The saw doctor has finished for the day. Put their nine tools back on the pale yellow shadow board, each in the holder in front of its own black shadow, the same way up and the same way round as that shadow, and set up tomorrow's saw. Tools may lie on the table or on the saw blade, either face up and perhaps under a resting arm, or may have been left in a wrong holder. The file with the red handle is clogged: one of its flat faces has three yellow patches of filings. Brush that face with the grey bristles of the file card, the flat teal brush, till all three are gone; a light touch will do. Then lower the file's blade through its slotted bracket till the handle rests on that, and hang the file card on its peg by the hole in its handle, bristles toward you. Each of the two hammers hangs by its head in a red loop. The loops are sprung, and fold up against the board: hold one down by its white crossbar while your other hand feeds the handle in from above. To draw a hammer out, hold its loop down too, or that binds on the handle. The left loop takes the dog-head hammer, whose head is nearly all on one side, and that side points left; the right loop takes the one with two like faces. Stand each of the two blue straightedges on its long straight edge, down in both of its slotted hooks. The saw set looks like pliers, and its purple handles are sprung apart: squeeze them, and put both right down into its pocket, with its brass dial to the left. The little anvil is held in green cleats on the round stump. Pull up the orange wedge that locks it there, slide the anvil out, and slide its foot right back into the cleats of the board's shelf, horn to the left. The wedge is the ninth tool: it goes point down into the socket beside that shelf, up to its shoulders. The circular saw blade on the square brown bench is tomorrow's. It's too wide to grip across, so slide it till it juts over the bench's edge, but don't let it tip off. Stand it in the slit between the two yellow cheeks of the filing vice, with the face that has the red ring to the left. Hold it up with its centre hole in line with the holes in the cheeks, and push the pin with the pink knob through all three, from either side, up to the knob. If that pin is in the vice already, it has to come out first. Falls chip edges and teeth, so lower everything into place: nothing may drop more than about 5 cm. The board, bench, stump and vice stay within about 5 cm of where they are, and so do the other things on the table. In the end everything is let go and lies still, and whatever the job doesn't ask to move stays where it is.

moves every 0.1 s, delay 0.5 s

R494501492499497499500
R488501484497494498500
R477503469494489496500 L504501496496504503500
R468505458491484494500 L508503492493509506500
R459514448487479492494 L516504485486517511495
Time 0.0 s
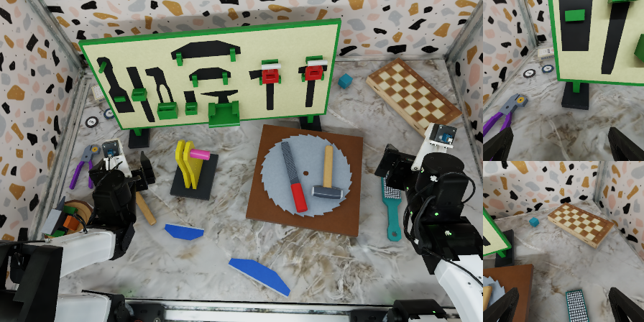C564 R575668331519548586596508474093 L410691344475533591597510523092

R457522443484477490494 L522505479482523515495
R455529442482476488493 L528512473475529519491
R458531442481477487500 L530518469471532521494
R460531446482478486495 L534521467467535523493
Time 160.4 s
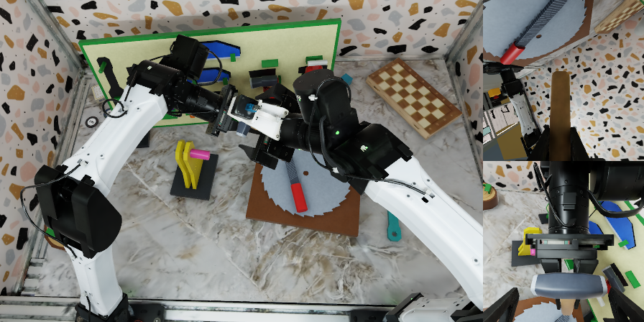C564 R491642335432554550535464587092 L497652339587547484536462585018

R497496503
R498497503501501501460
R498498502500501501460
R499498502500500501460
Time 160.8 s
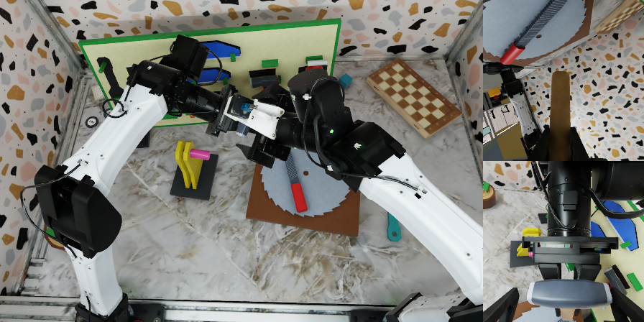C564 R490641336432553550535463586092 L497652339587547484536462585018

R499498501500500501460
R499498501500500501460
R499498501500500501460
R500498501
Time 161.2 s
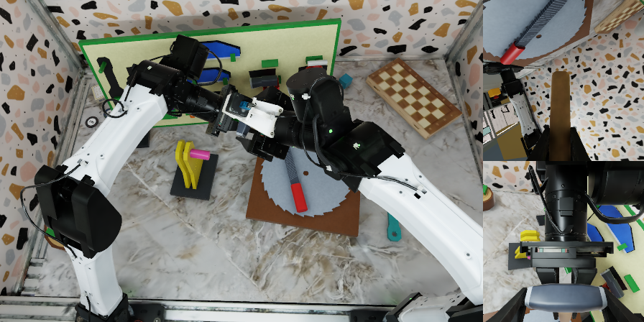C564 R490641336432552552536463585068 L497652339587547484536462585018

hold
hold
hold
hold
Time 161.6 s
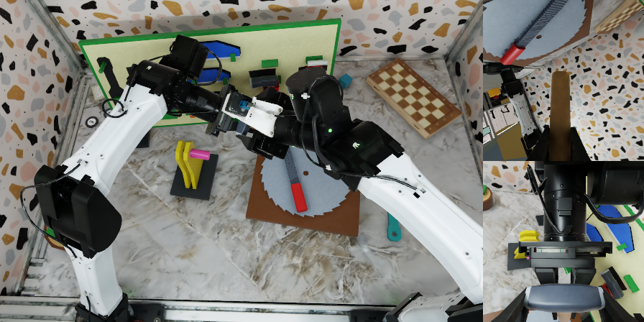C564 R490641336432552552536463585068 L497652339587547484536462585019

hold
hold
hold
R499498499
hold
hold
hold
L500500500500500500530
L500500500500500500530
L500500500500500500524
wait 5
L490495501
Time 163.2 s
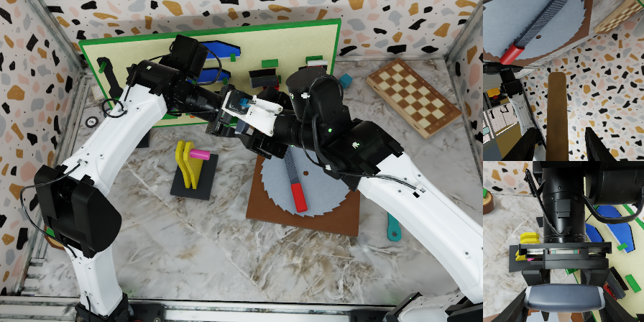C564 R489640336432552551538465586068 L497652339587547484536462586047

L480490503
L472485504501501500500
L467483506502502500500
R509499506499504501490 L477491501
R517497512499508503490 L488499496498503501500
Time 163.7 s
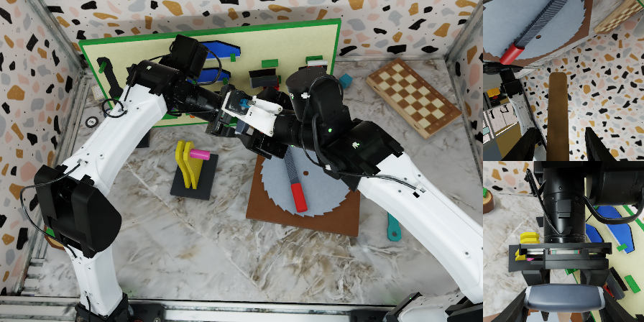C564 R489640336432552551537464586068 L497652339587547484536463586047

R531495523498515505490 L501503498514510503500
R544493532496521508490 L509502507533516504500
R556491538495527510490 L515502515549522505500
R563489541495531511490 L519505517556525507500
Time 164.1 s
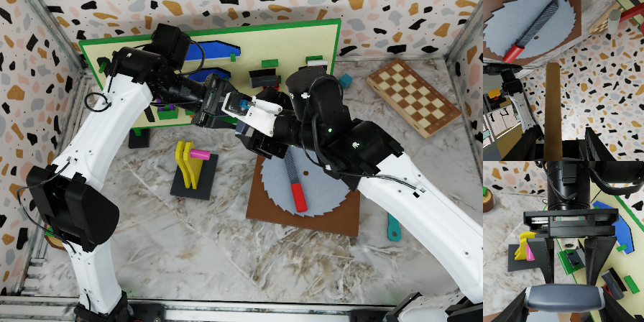C564 R489640336432552551536463586068 L489647343587547487535459584047

R565488542495533512490 L521507521560526509494
R565487542495533513490 L520509525562527510494
R565486543495534514490 L519508527563527511495
R564483546495534514490 L519506530564527512500
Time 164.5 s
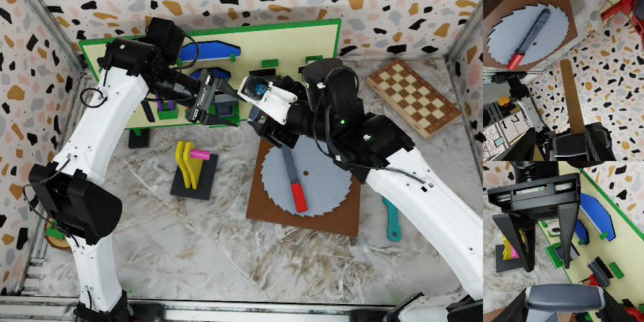C564 R498639344437550559549466581068 L488646344586550488541446574047

R564485548495534514490 L520505531565528513500
R565492548493534513490 L521503532566528513500
R562499542492532512490 L522501534566528514500
R558502537491531512490 L521501535566527516500
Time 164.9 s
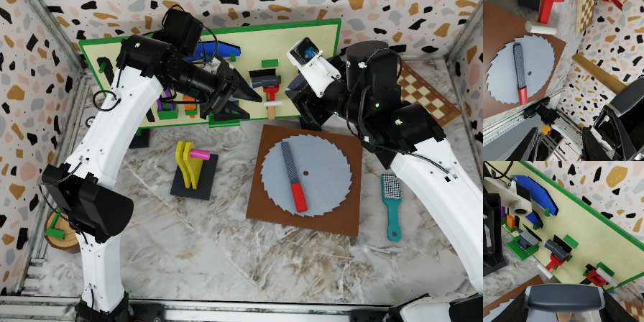C564 R522636358456547576578477559068 L496647348581559497558420516042

R547504528492525510490 L521499535566526517493
R538505521493521508490 L522499535566526519493
R525508510494514505490 L522494534567525520495
R515509503495510503490 L522487535568524520500
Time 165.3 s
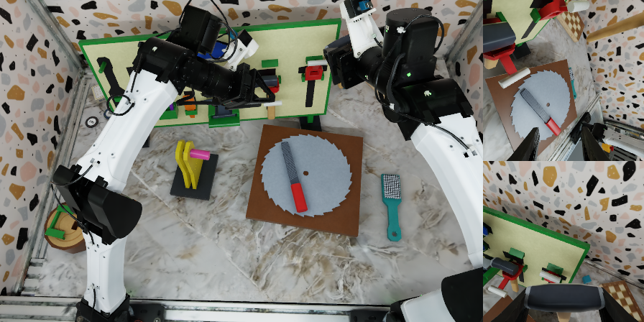C564 R539629372474543586593488535068 L501648353577563509561431462041

R508510499495506502490 L522485535568522521500
R506508499496505501490 L522477535569521521500
R505507500497504501490 L521471533566519521500
R505506501498504501490 L520467531563516520500
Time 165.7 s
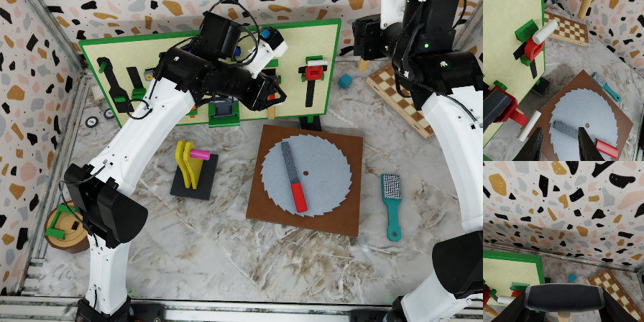C564 R553627382490545589599497513068 L508652360573564524550474417034

R504506501498503500490 L516467527553512517500
R503505500 L513473523544508514500
R502503500 L508477518531504509500
L504484513520501505500
